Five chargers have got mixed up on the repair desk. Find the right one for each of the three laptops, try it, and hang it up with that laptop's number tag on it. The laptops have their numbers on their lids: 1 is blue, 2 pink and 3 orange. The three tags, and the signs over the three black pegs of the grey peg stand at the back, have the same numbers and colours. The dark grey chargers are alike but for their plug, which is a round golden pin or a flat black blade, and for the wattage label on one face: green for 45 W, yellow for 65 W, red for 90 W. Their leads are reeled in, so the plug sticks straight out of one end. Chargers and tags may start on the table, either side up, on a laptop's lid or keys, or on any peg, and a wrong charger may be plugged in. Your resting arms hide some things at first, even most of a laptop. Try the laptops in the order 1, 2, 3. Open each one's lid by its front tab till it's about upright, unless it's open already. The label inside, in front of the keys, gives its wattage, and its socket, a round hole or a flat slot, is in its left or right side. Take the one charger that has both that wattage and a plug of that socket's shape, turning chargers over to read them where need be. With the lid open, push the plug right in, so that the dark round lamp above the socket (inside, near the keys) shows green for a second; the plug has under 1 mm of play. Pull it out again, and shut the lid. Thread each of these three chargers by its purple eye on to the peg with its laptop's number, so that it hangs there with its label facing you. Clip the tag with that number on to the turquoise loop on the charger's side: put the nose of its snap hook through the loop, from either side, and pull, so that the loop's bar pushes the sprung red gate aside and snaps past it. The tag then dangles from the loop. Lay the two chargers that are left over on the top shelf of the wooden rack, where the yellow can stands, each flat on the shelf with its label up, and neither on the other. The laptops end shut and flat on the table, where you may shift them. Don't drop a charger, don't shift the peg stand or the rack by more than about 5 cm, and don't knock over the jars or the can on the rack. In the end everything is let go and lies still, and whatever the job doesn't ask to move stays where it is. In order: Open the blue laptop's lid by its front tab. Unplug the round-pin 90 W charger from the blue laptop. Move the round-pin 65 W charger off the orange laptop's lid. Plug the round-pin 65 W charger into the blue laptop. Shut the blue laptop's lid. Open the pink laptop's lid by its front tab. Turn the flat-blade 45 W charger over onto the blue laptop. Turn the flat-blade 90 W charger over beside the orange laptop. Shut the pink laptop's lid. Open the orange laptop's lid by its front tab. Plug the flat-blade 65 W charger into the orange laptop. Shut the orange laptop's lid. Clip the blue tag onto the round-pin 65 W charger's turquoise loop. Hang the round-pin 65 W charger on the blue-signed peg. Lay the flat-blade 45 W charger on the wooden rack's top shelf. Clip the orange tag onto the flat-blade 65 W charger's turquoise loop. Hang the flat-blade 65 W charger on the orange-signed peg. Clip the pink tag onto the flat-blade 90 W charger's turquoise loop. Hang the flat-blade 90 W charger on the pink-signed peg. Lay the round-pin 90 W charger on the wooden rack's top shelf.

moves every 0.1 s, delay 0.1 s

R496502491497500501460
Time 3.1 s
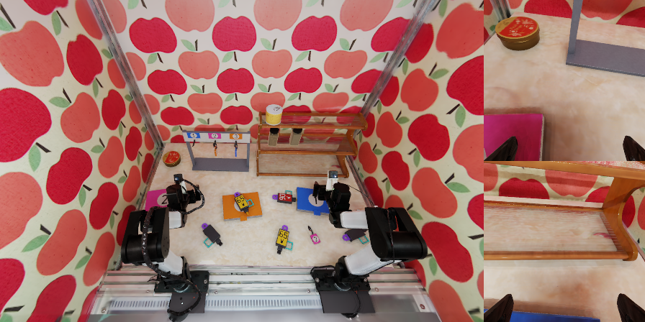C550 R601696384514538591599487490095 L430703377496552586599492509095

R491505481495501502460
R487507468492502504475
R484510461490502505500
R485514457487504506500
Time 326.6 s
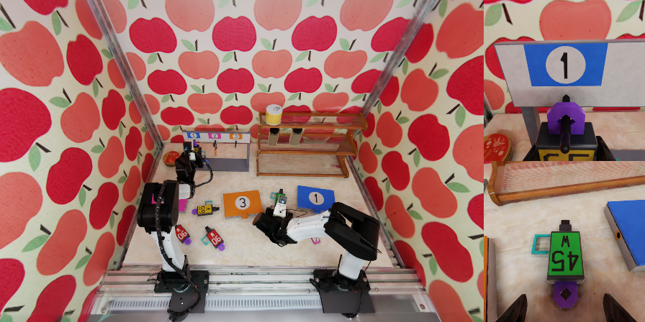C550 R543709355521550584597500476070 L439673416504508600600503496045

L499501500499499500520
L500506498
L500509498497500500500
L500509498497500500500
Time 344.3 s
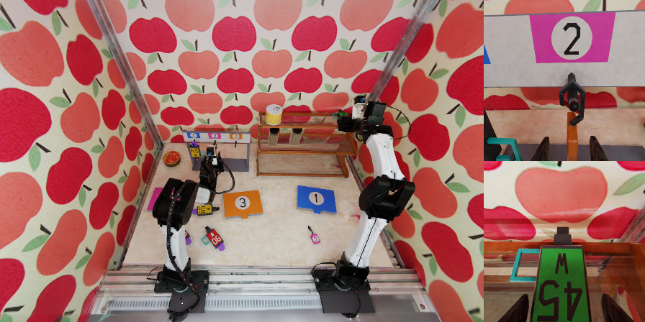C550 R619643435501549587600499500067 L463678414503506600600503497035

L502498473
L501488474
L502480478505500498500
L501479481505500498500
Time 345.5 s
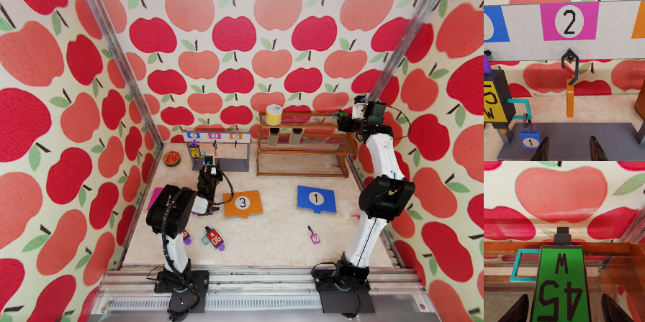C550 R619643435501549587600499500067 L463680402504508600600503495035

L500488493503499500500
L501488493503499500500
L501489493503499500500
L501489493503499500500
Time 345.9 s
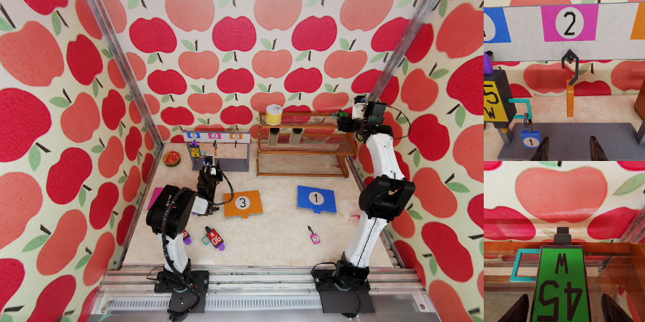C550 R619643435501549587600499500067 L463680402504508600600503495035

L501491495
L500494497
L499498499
hold
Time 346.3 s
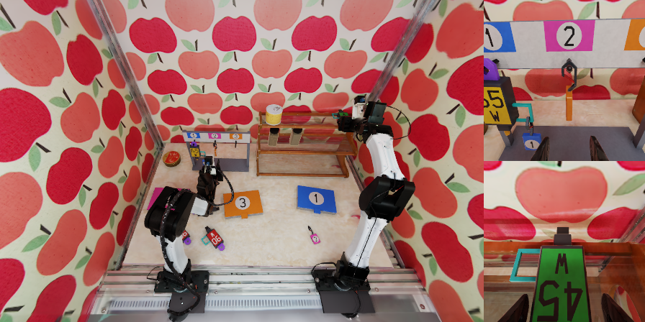C550 R619643435501549587600499500067 L463677401504505600600502496035

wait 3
L500500509
L500501518500499500500
L500500519
L501504523
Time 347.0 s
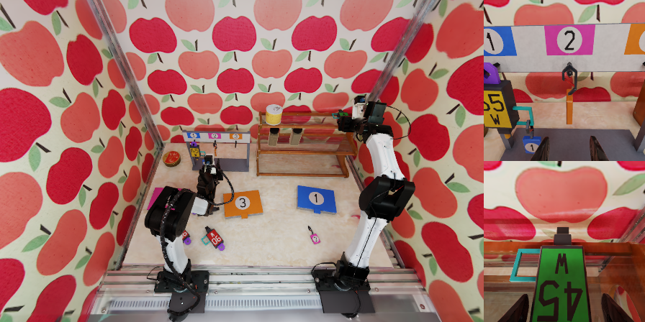C550 R619643435501549587600499500067 L463675403503502600600502497035

L500511521496499501500
L500514522496499502500
L498515521495499502500
L497515519495499501500
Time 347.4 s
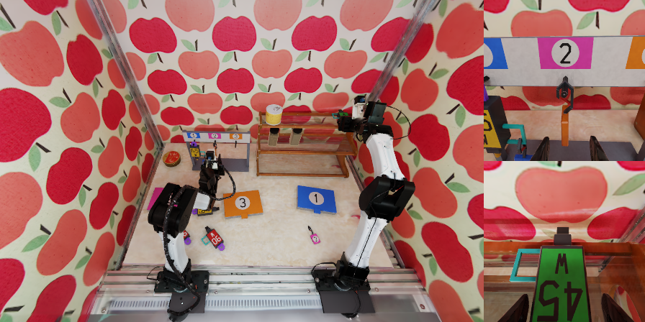C550 R619643435501549587600499500067 L464674407503501600600502497035

L496515516495499501500
L496514515496500501500
L497515515496500501500
L497515516496500501500
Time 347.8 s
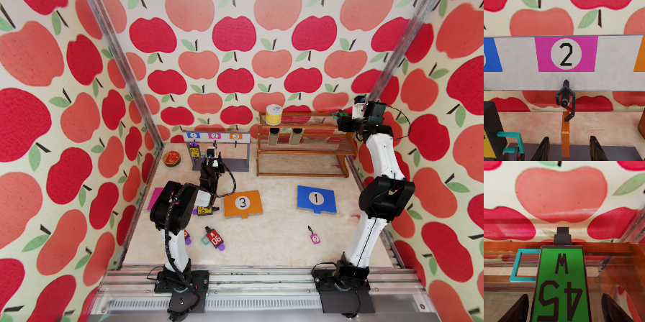C550 R619643435501549587600499500067 L464674410502502600600502498035

L498514515496500501500
L498513512496500501500
L498513509496500501500
L498514508496500501500
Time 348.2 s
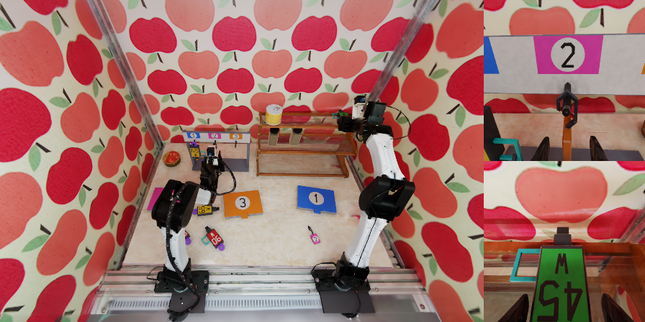C550 R619643435501549587600499500067 L464674412502502600600502498035

L498514507496500501500
L498514507496500501500
L498512506496501501500
L499507504
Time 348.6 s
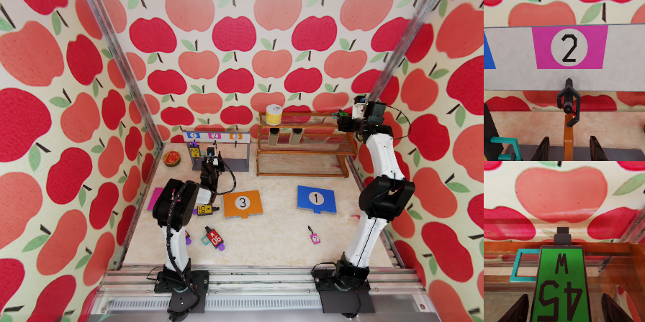C550 R619643435501549587600499500067 L463677413501505600600503498035

L501503502
L502500501
hold
hold
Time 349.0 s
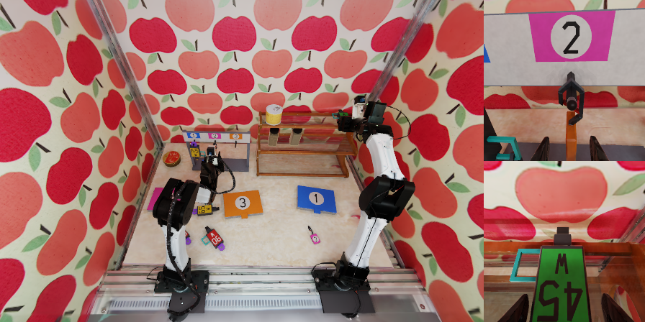C550 R619643435501549587600499500067 L463678414502506600600503498035

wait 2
L502499493
L503499486
L503499477
L501497473
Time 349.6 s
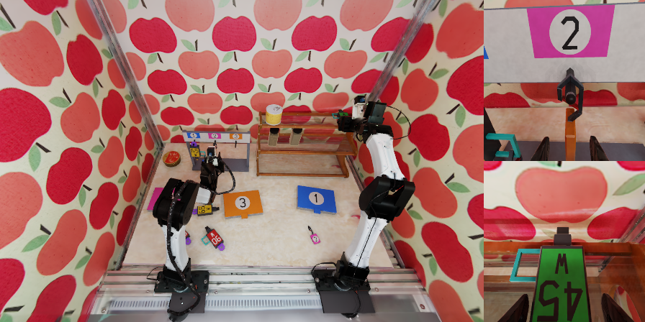C550 R619643435501549587600499500067 L463680413503508600600503497035

L501487473503500499500
L500480478506499498500
L498480481506499498500
L498484486505498498500
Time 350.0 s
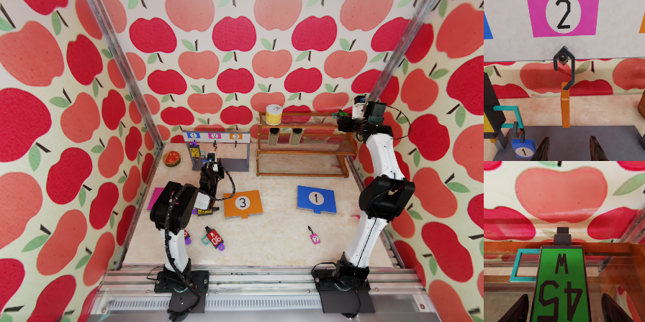C550 R619643435501549587600499500067 L464681407504510599600504495035

L498486486504498499500
L499486486504498499500
L499486484504499499500
L499486484504499499500
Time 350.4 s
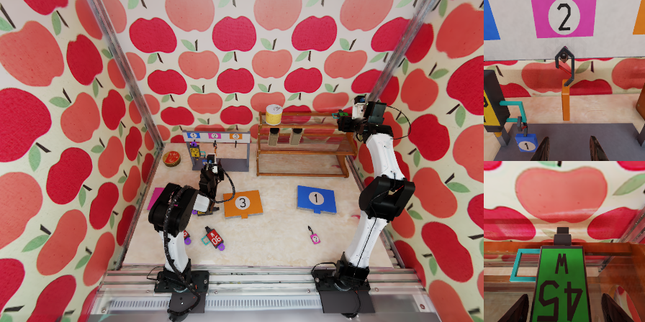C550 R619643435501549587600499500067 L464681404504510599600504496035

L498486486504499499500
L498486489505498498500
L499486491505498498500
L499487492504498499500
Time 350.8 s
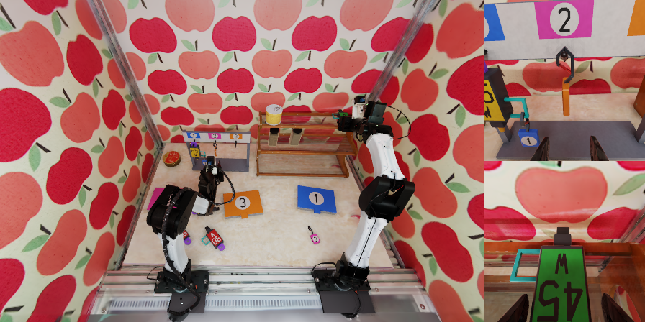C550 R619643435501549587600499500067 L464680402504509600600504496035

L499489492503499499500
L498490492503499499500
L498490492503499499500
L499490494503499499500
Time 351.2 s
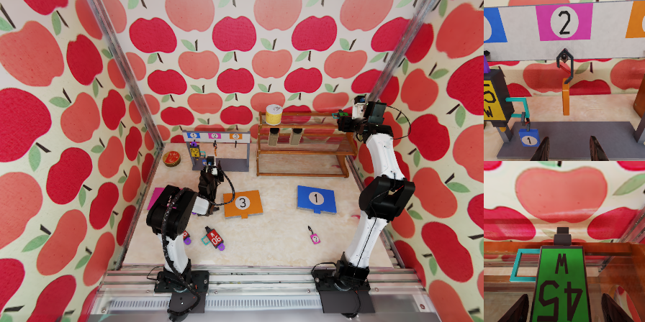C550 R619643435501549587600499500067 L464680401504508600600504496035

L500492497503499499500
L500496499
hold
hold
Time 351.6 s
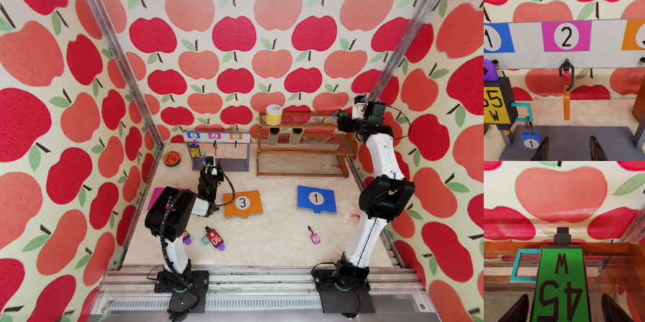C550 R619643435501549587600499500067 L464677400503505600600503497035

L500502500
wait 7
L499501510
L497501519
L498501519
L498504523
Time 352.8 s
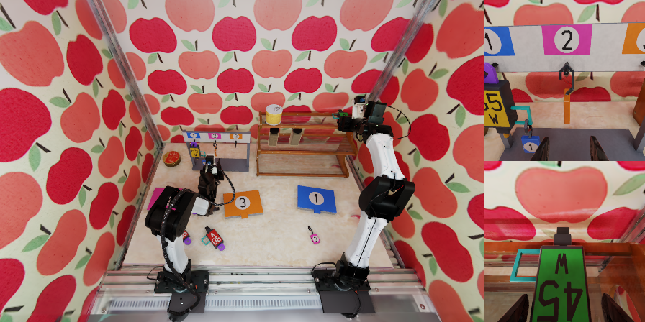C550 R619643435501549587600499500067 L464676403502503600600502498035

L499508521
L500508523497500500500
L500508520497500500500
L499508518497501501500
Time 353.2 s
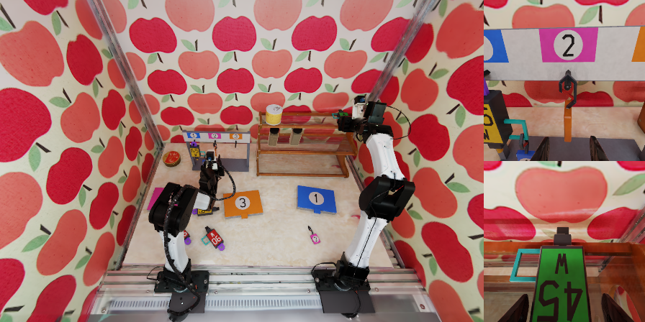C550 R619643435501549587600499500067 L464676407502503600600502498035

L498508514497501501500
L498509514497501501500
L499508514
L500508516
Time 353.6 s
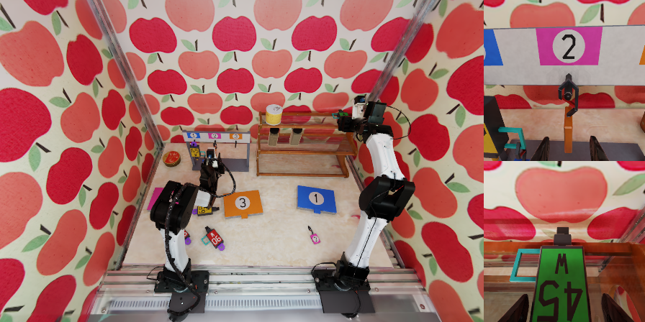C550 R619643435501549587600499500067 L464676410502503600600503498035

L499507514
L498508511
L498508508
L498508508
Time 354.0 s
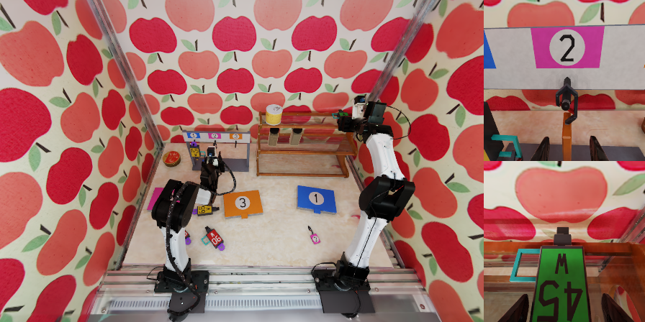C550 R619643435501549587600499500067 L464676412502504600600503498035

L499507507
L498507507
L499506505
L499504503
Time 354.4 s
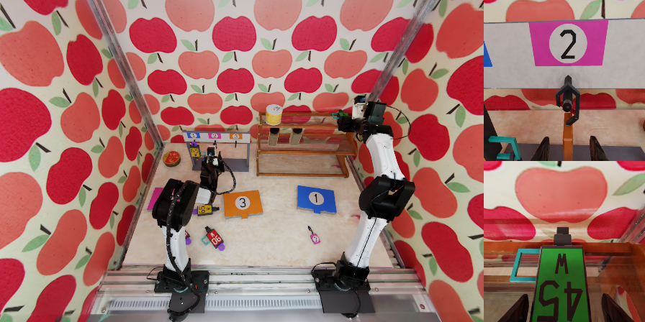C550 R619643435501549587600499500067 L463677413502505600600503497035

L500502502
hold
hold
hold
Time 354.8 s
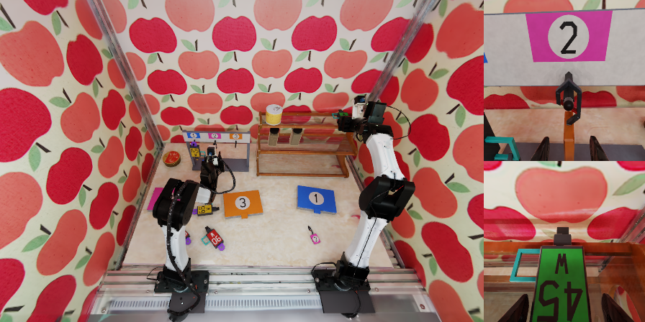C550 R619643435501549587600499500067 L463678414503506600600503497035

hold
L500500500500499500466
L500499500500499500466
L500499500500499500486
L498501499500499499494
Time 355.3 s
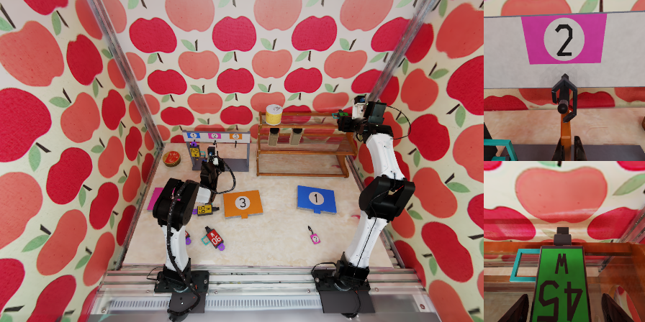C550 R619643435501549587600499500067 L464678414504506600600503496007

L499500499500499499494
L499500499500499499493
hold
hold
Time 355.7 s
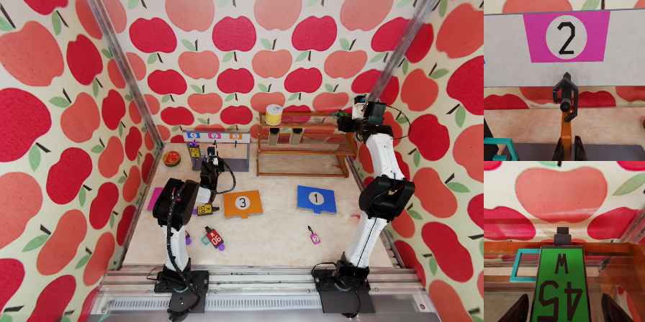C550 R619643435501549587600499500067 L464678414503506600600503496007

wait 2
L501499498
L503499497
L503497496
L502496495
L500495493
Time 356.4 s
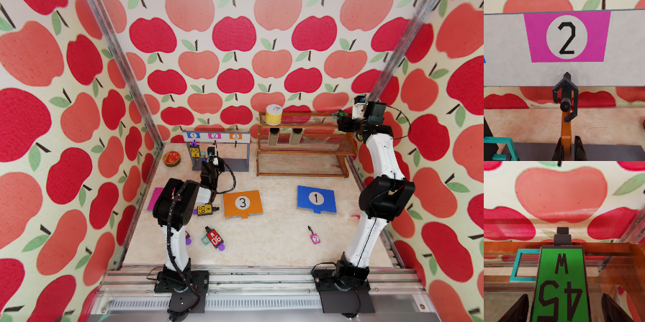C550 R619643435501549587600499500067 L464678414503506600600503497007

L500495490
L500495488
L499495488
L499494491
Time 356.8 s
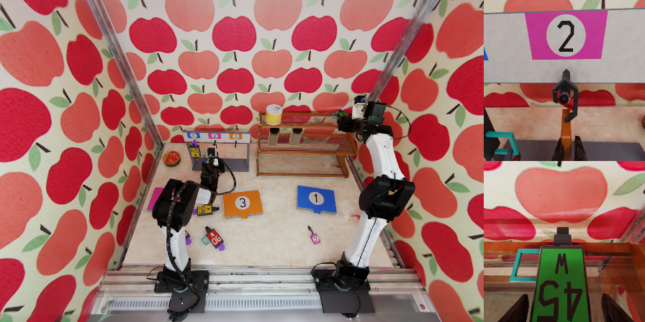C550 R619643435501549587600499500067 L464678413503507600600503497007

L500494493
L500494495
L500494495
L500494495
L500494495
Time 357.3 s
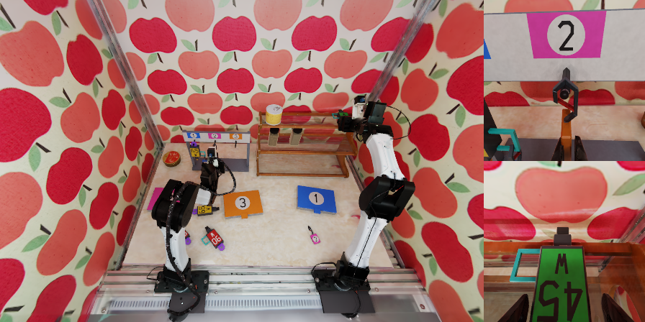C550 R619643435501549587600499500067 L464678412503507600600503497007

L500494496
L500495498
L501497499
L502498499
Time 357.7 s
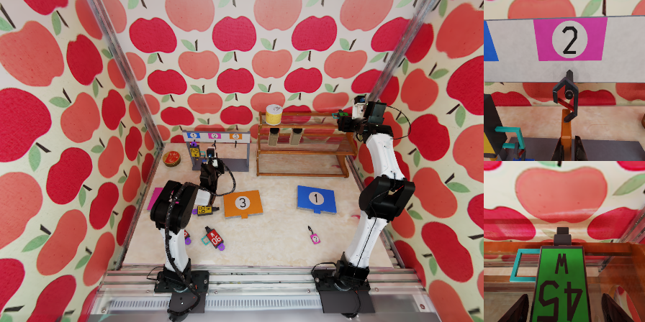C550 R619643435501549587600499500067 L463677411502506600600502498007

L502499499
L502499500
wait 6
L500499499
L500499499
L500498497
L499497495
L499497494
L499497493
L499498493
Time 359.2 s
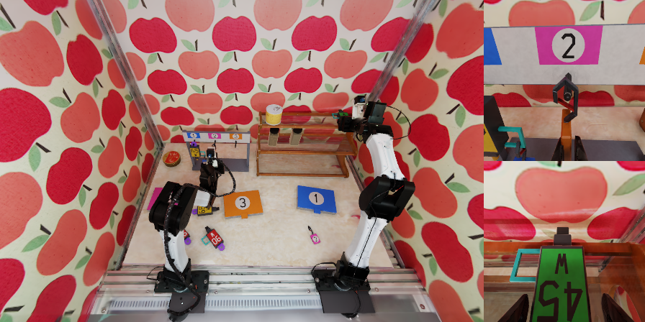C550 R619643435501549587600499500067 L464676409502506600600502498007

L499499493
L499501491
L499502490
L499503485
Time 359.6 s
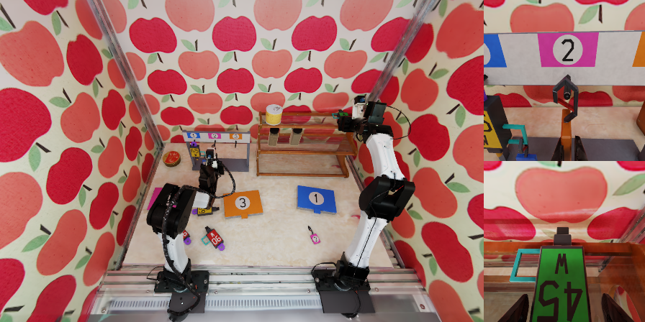C550 R619643435501549587600499500067 L464675407503505600600502497007

L499501484
L498499484
L498497488
L497497490
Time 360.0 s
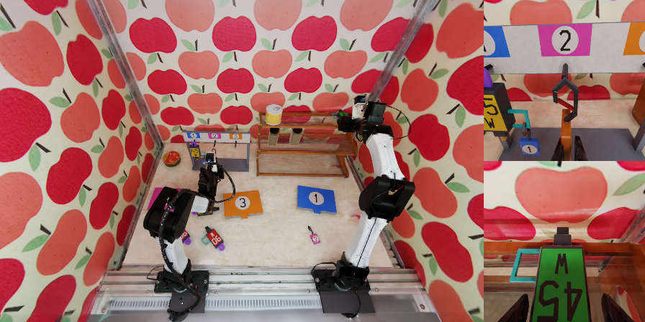C550 R619643435501549587600499500067 L464676402503508600600503496007

L497497491
L498497490
L498496490
L498496490
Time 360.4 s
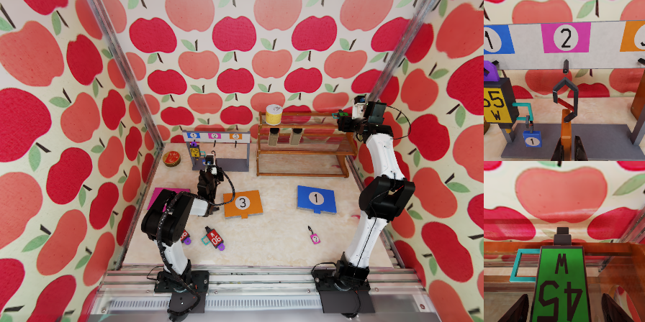C550 R619643435501549587600499500067 L464676399503508600600503496007

L497496494
L498496497
L498496499
L498497499
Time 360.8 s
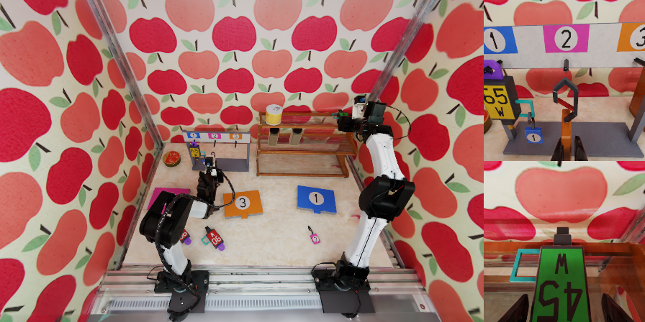C550 R619643435501549587600499500067 L464676397503507600600503497007

L498497499
L498497499
L499498499
L499498500
hold
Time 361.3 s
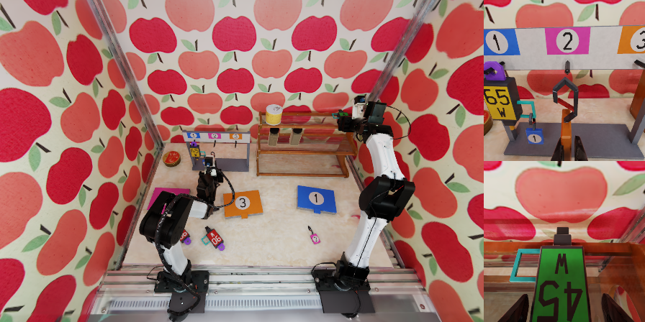C550 R619643435501549587600499500067 L463675397503506600600503497007

hold
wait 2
R500496495 L503500498499504498493
R500491490 L505499495497506497493
R499482481 L512497489494512493494
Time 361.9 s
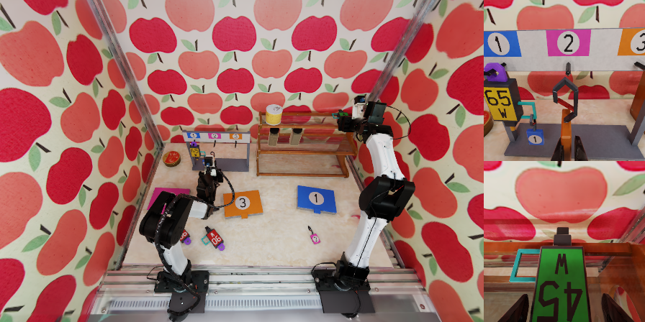C550 R619643435501549587600499500067 L464674396504505600600502496007

R499473471 L521498485491518490493
R499464464 L526503483488521488493
R499456462 L528509483486523487493
R492458463505498503467 L528514482484524487493
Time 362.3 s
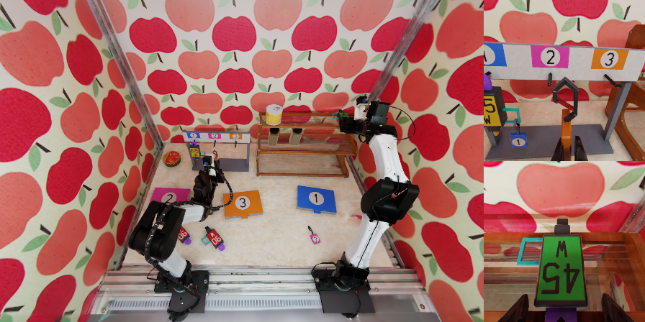C550 R620640429501552586600500499067 L469668393518506598598493482007

R485467465507497506467 L528515481483524487493
R473481468509494511483 L529513480483524487494
R465487474513493515500 L530510479484525487493
R461486479516491518500 L529509478484525487493
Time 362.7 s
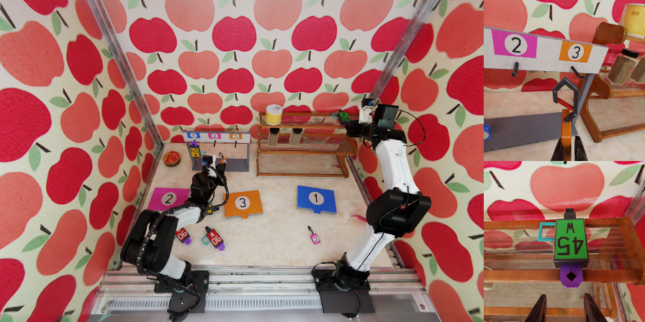C550 R616638418497552586600506500035 L477668388540512591590478463007

R460482481519491519500 L528507478484525487494
R457475483520489520500 L529503478485524486494
R455473483520488520500 L529500479486524486493
R455472483520487520500 L529496479486524486494
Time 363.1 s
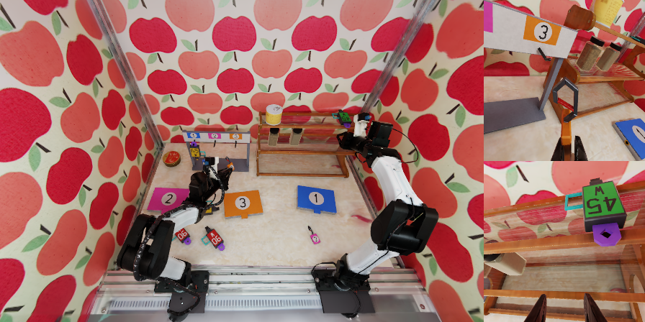C550 R605645409481543588596527508035 L486670381563516576574460447007

R456475481518486519500 L528493479487525486493
R456477480517485519500 L529490479488525485493
R456477479516485519500 L530490479488525485494
R456477478515484518500 L529492479488525485494
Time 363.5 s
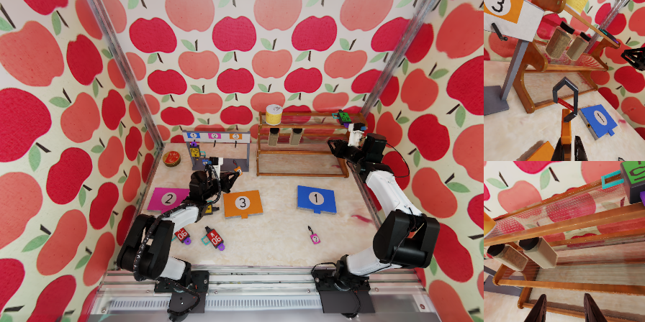C550 R593649402465531588587544520035 L495668374580513559555444438007

R456478477514483518500 L530492480488525486494
R457478476513482517500 L529490479489525485493
R457480475512481517500 L530488478489525485494
R457481474511480516500 L529487478490525485494
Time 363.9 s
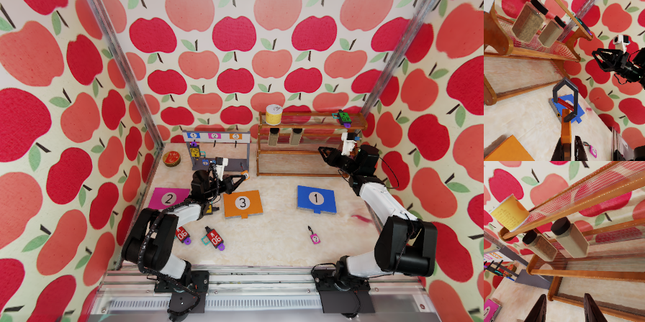C550 R583652396450521584576556531035 L501668370590507542536432436007

R457481473510479515500 L528486478490525485494
R457482472509479514500 L524487481492522487493
R458483472509478514500 L519488484494518490493
R458485471507477513500 L511489490497513493493
